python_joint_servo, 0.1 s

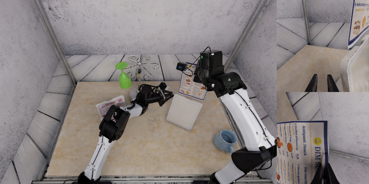R joints 22 94 116 -52 30 -70, 432 -226 436, 89 -19 -42, 40 -16 90, 8. L joints -33 140 99 39 42 1, 482 -138 174, 27 -96 -4, -96 -27 -1, 16. Camera -131 73 903, 66 -1 -75, -1 -100 0
right.servo_j([0.385, 1.636, 2.023, -0.909, 0.515, -1.220])
right.gripper.move(0.008)
left.servo_j([-0.572, 2.449, 1.726, 0.689, 0.729, 0.015])
left.gripper.move(0.016)

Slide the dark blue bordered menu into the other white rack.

right.servo_j([0.383, 1.627, 2.021, -0.897, 0.506, -1.219])
right.gripper.move(0.000)
left.servo_j([-0.564, 2.512, 1.804, 0.652, 0.787, 0.006])
left.gripper.move(0.015)
